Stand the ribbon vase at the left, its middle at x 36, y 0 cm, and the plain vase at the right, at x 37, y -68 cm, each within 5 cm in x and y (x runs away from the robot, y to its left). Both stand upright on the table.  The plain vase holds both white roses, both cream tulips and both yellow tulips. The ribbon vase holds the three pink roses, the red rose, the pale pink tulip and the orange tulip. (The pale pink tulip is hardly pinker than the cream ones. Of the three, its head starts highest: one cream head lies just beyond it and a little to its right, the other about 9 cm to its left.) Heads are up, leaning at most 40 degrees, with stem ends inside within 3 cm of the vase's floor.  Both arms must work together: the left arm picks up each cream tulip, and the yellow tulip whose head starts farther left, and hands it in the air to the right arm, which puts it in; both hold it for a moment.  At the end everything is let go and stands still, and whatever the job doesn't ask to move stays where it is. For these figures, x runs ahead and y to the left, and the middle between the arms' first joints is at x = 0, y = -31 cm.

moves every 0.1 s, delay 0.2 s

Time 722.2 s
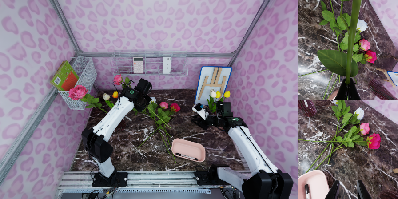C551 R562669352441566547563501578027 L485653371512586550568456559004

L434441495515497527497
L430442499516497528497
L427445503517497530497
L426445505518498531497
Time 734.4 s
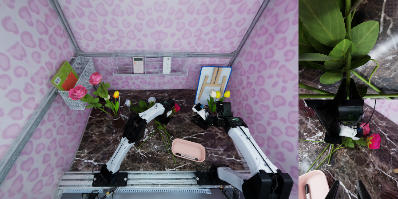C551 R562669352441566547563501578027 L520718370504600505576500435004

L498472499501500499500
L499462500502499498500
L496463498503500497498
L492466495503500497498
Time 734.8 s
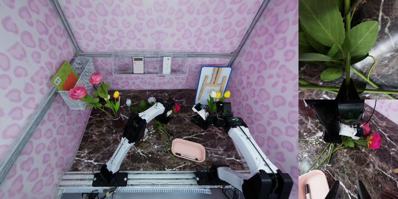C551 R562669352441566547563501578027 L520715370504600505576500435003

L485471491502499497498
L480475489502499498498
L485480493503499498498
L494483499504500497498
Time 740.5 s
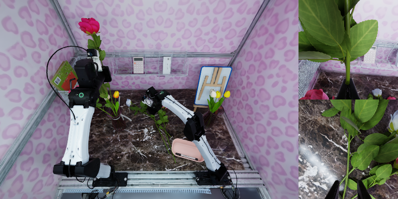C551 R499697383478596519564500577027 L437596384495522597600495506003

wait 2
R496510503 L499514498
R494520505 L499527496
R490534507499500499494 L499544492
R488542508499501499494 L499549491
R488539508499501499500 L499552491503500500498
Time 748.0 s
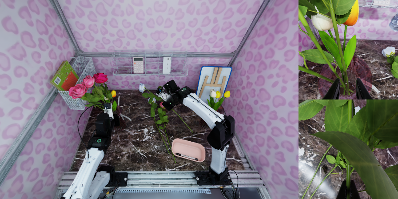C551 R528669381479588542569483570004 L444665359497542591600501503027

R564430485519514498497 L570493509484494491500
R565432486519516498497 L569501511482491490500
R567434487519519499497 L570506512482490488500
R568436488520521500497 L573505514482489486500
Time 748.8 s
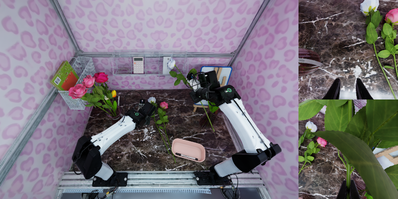C551 R565630376499567575588465533004 L487681361492586551600508502027

R565443498529528505497 L587526510476494484500
R564446500530528505497 L586527509476494484500
R562449501532528505497 L573521505480494485500
R561449502533528504497 L560515502484495486500
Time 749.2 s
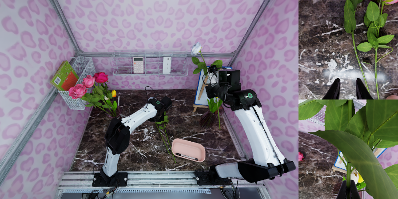C551 R585617376519549585593464500004 L509693365493597524600506505027

R559449502535527504497 L540503499491495488500
R559449501536527504497 L530494500497496489500
R556452500536527504497 L523491502501496489500
R554453499537526503497 L524491507504497489500
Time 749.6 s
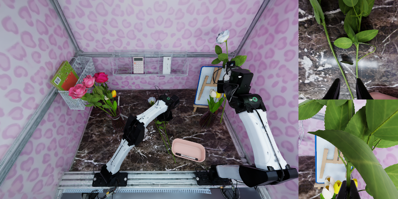C551 R603610380540529587590471468004 L518699364495600507600504507027

R544458497533522502497 L526492510506497488500
R536465496529518502497 L526492511506497488500
R522472495521512501497 L525492512507497489500
R513478493515508501497 L522493513507498490500
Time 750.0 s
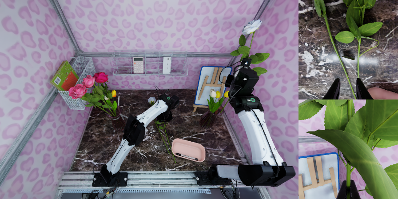C551 R617603383558509581581483444004 L519699362496600504600504508027

R507482492511505500497 L516496512506499493500
R506485492508504500497 L510498509504500496500
R505488492507504500497 L506498507503500497500
R505490492506503500497 L503500504
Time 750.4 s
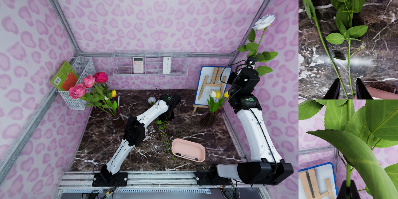C551 R619600383561503579579489440004 L523697365503600509599496510027

R504492493504503500497 L500503501
R502493493503502500497 L498503499
R501493494 L497503498
R500494495 L497502498
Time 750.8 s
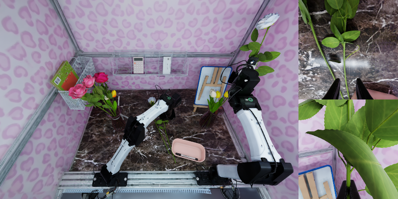C551 R620600383563501578577491437004 L525696366506599511599493510027

R499496496 L497502498
R499498498 L497501498
L498499499
R499502501 L499497500
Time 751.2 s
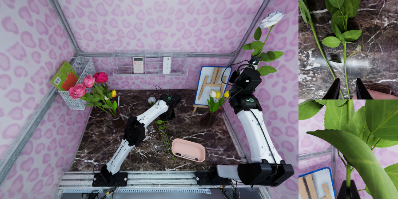C551 R620597381564498577577492436004 L524698365504599510599495510027

R499502501 L499497501
R499502502 L500497501
R499502502 L500497500
R499502501 L500497500
R500502501 L500497500
R500502501 L499497500
R500502501 L500497500
R497515500 L500508501
R496527499 L500519501
R493542497 L500533502500500501494
R491543495 L502537504501500500494
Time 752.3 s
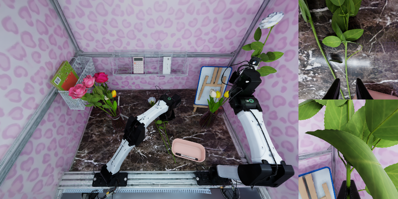C551 R620603381564501577577490437004 L524700365503600509599496510027

R488543493506500500497 L505534508501500499500
R488542491508500500497 L505533508500500500500
R488544491509501500497 L505531508499500501500
R488550491508501499497 L503537505497500503500
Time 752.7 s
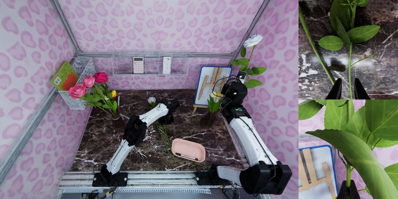C551 R617623380563505578577488438004 L524709365502600508599497510022

R489549492508501499497 L501535503496500504500
R489544492509501500497 L501528504497500503500
R492529494510502500497 L501518504
R493521497509502500497 L501512504
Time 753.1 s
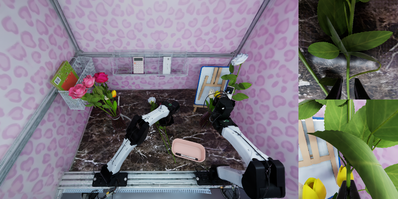C551 R613646377563505578578487438004 L524717365499600505600500510022

R495514498508502500497 L500511503
R495511498507501500497 L500511504
R497505498506501500497 L499512503
R498500499505501500497 L499512502
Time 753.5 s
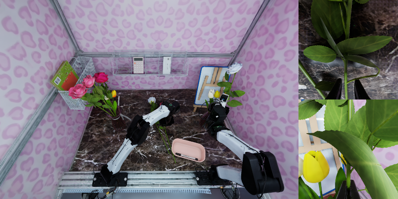C551 R611655375563502577577489437004 L525717366500600505600500510022

R498496500504500499497 L498511501499500501494
R498497500 L498507502500500501494
R498500501 L499503501500500500481
R498501501 L499502500500500500484
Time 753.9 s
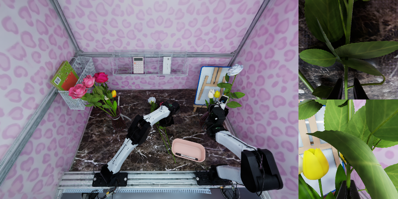C551 R611654375564499577577492436004 L524720366499600504599501510016

R498501501 L494496499
R498501501 L488490499
L482480498
L478469499
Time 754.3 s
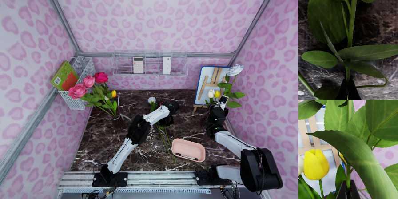C551 R611654375564498577577492436004 L524720366500600504599500510004

L478460496503500501497
L483451493505500500497
L486454484505501500497
L487462480505501499497
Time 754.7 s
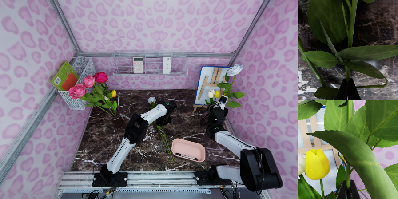C551 R611654375564498577577492436004 L518716366498600504599502511004

L489475482503500500497
L496482489503500499497
L502485497504500499497
L502485498503500499497
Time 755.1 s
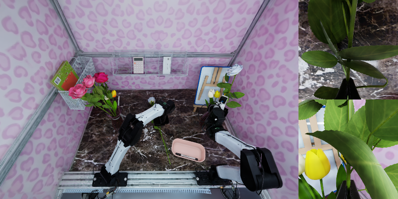C551 R611655375564498577577492436004 L514710361497600504599503510004

L502485498503500499497
L502485498503500498497
L503485499503500498497
L502487500503499498497
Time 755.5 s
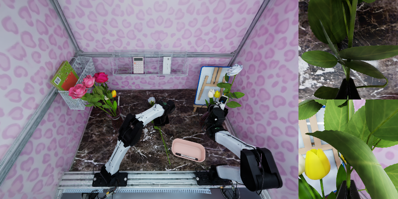C551 R611655375564498577577492436004 L514709361497600505599503510004

L500493500
hold
L499503499
L499504499
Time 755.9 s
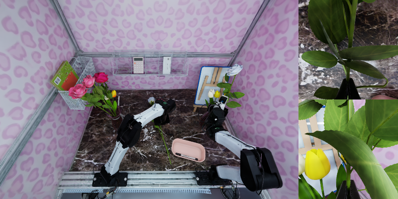C551 R611655375564498577577492436004 L515705361499600508599500510004

L499503499
L499503499
L499503499
L500502500
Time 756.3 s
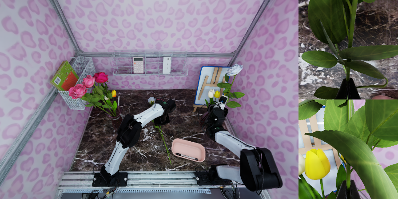C551 R611655375564498577577492436004 L515705361499600508599501511004

hold
hold
hold
R500500500500500500524 L496490501502502500497
R500499500500500500524 L492480501504502500497
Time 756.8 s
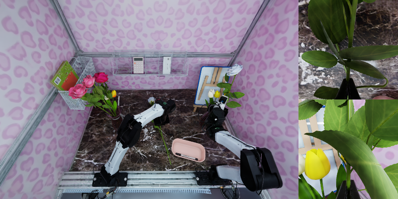C551 R611655375564498577577492436004 L514706361498600508599501511004

R500499500500500500518 L484459502509504500497
R500500500 L478439503513506499497
R493499491 L472423503516508499497
R486498483 L468418503517509500497
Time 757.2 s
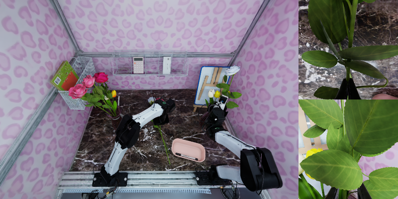C551 R611655375564499577577492436027 L512698361499599514600500509004

R476497472499500501500 L463423503517509502497
R472494466499501501500 L461427504516509503497
R462502469492500503500 L463427506517510503497
R456514474485498504500 L464423507518510503497
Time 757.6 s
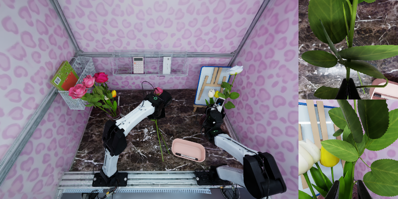C551 R602654370559499581580492441027 L503673361503595531600496501004

R449526484476495505500 L464421507519510502497
R447528490473494506500 L463421507519510502497
R447532495470493506500 L461423507519511503497
R448540496468492505500 L460424507520511504497
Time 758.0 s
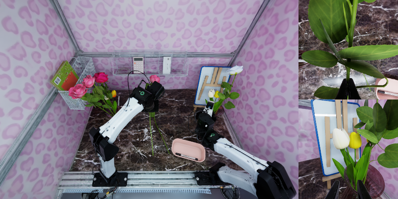C551 R582656365548515586588487453027 L494649363507588548600496493004

R450545497466491505500 L460427508521512504497
R449543498466490506500 L460428508522513504497
R447540499467489508500 L459428510524514504497
R446538500467488509500 L460428511525515503497
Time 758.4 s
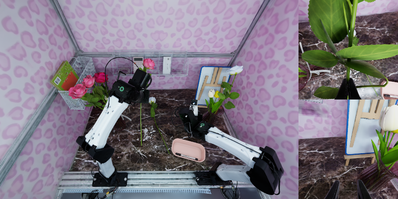C551 R562667367536544582593479470027 L481626366510576565599499485004

R445537500467487509500 L460432514528517503497
R443536501467486509500 L461434517531519502497
R441535501467486509500 L465443521533521502497
R441535501467485508500 L471447525536522501497
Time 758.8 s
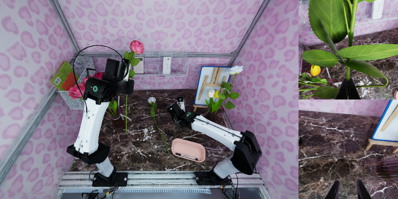C551 R544677370522570568597480490027 L463608370513560579598507479004

R441534500467485508500 L485457525533522502497
R442534499466484507500 L494461523531520501497
R445533497466483506500 L506464517526517501497
R449532496467483505500 L510468510520513501497
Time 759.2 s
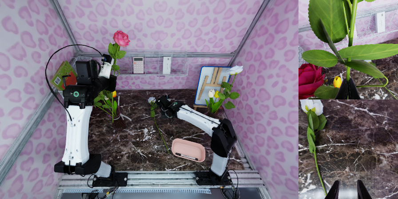C551 R523687374506588546599489508027 L450602375522543588595512471004

R463527493471486504500 L510469504516510501497
R476522490475489502500 L508473502513507501497
R493514486482493499500 L505477501511505501497
R502507487488496498500 L504479501510504501497
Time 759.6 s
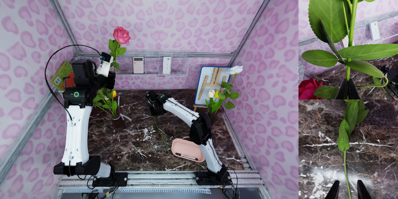C551 R505695377493597523597501524027 L451599377529535589592515464004

R509504488492498497500 L503481500509503501497
R508503493495498498500 L501486500507502501497
R507502497496499498500 L500491499504501500497
R507502498497499498500 L499496500
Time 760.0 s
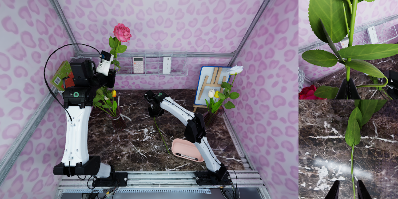C551 R504697374493599516596503527027 L452595378532529590591518462004

R506501499
R505503500 L500502501
R503502501 L500502501
R501502501 L500502501
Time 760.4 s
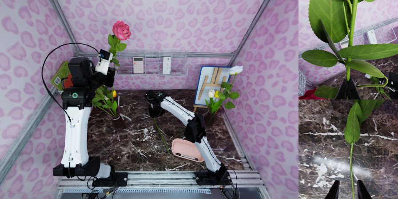C551 R506696374494599513596502527027 L452593377532526591591519462004

R499502501 L500502501
L500503501
L500503501
L499504502
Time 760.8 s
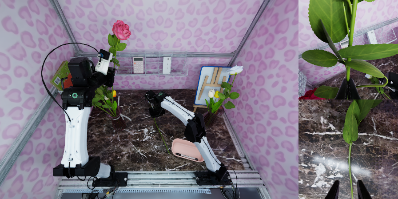C551 R506697374494599513596502527027 L452593377532526591591519462004

L500504501
L500505502
L500505502
R499510501 L498506502501500498497
R499521502 L497507501504500497497
R498535503499501500494 L495517499504500497497
R497542505500501500494 L494517494506500497497
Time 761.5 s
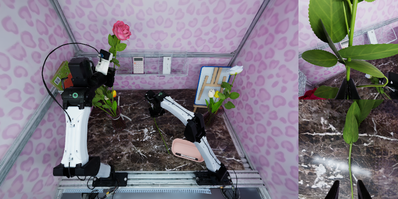C551 R506699374495599512596502527027 L452597378532528591591518462004

R495539508500501500500 L494521491508501497497
R496539508499501499500 L494526490509501498497
R497535507498501499500 L493535491509502498497
R498530506498501499500 L492541492509502499497
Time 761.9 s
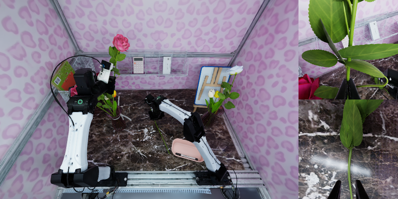C551 R506711374497599510596500527022 L449611376531530590592516463004

R498520506 L491549492508502499497
R497514506500501500500 L491554492507502500497
R497507506 L492549492508503500497
R497504505 L492543493510503501497
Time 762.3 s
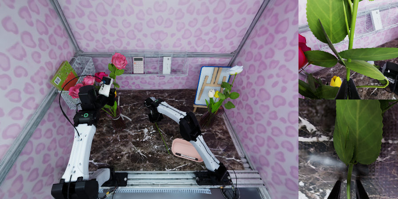C551 R506720375500600507596499527022 L445632374531529591592514464004

R500502503 L495528494510503501497
R500501502 L497517495511503502497
R501502501 L499507496511503502497
R502503500 L498507496509503502497
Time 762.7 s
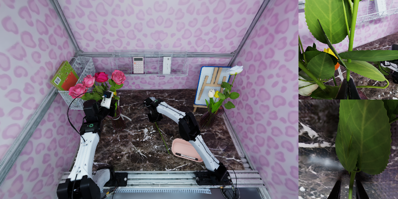C551 R505720376499600508596499527022 L443649372531529591592513464004

R502503500500501500494 L499502498508502502497
R502503500500501500494 L500499498506502502497
R502503499499501500481 L500496499505501502497
R501502499500500500484 L500496498504501502497
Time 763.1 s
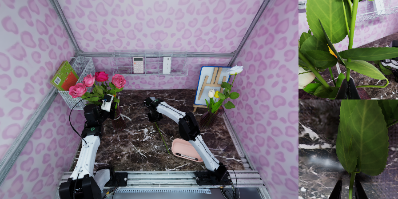C551 R505720376499600508596499527016 L442652371532525591592515463004

R501493499 L500496498504501502497
R501484499501500500500 L500496498504501502497
R501473499502500500500 L500496498504501501497
R501462499503500500500 L499496499503500501497
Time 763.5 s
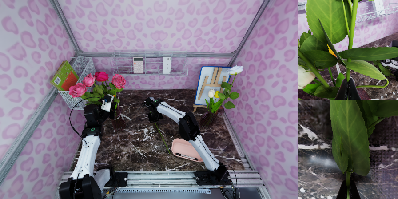C551 R505720376498600507596500527004 L442652371533524591592515463004

R498459496504500500497 L499496500
R494460494505500501497 L499497500
R490466489504500501497 L499497500
R484468484505500502497 L499498500
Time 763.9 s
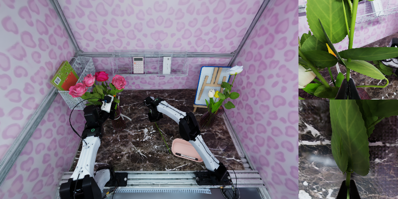C551 R506717375500600506596499526004 L442652371533523592591516463004

R485470487505500502497 L499498501
R489471492505500502497
R494473498505501502497
R498475501505501502497
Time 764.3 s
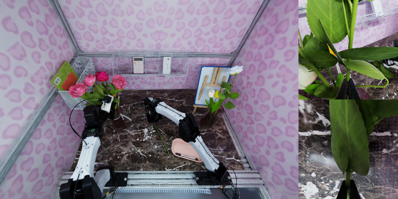C551 R502715371500600506596499527004 L442651370533522592591517463004

R498475501505501502497
R498475501505501502497
R498478501504500502497
R498486500
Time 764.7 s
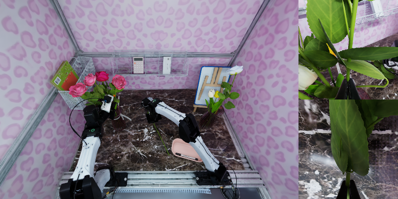C551 R502713372499600508597499526004 L442651371533522592591517463004

R499496498
R499502498
R499503499
R499503500
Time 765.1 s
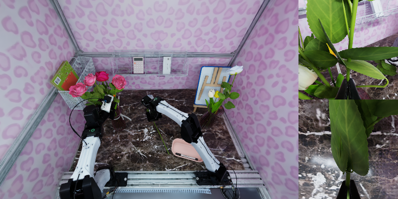C551 R502708372498599511597499526004 L442651371533522592591517463004

R499503500
R499503501
R499502501
R499502501
R499502501
R500503500
R500504500
